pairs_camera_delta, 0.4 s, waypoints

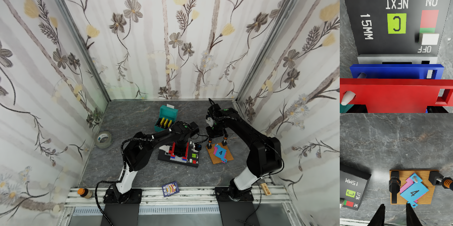R 268 149 870, 0 59 81, 98 -18 13, 29. L 67 232 872, 1 62 78, -20 77 -61, 78. Camera 908, 0 -63 -78

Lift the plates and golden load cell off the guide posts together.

R: position x=+0 y=-6 z=-9 rotation rx=+1.4 ry=-0.1 rz=+0.5 grip=+1 | L: position x=-2 y=+8 z=+7 rotation rx=-1.1 ry=-0.4 rz=+0.3 grip=-6
